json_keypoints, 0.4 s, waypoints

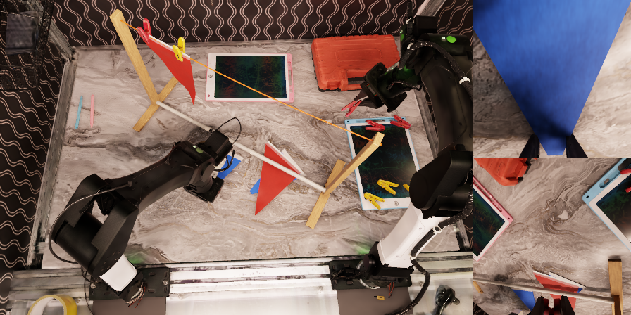R 408 -294 182, 19 31 -93, -70 -62 -35, 14. L 230 116 16, -2 1 -100, -51 -86 0, 24. Camera -7 29 866, 37 -1 -93, -4 -100 -1
{"right": {"points": [384.7, -331.4, 293.2, 419.6, -283.2, 187.7, 395.8, -304.4, 175.6]}, "left": {"points": [231.6, 114.8, 136.2, 218.4, 97.0, 16.3, 240.7, 134.5, 16.2]}}

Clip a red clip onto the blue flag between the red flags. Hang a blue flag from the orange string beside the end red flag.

{"right": {"points": [364.4, -288.3, 353.5, 413.1, -235.9, 256.6, 406.2, -251.8, 246.6]}, "left": {"points": [173.3, 148.5, 157.0, 200.6, 114.5, 44.3, 215.3, 138.7, 44.1]}}
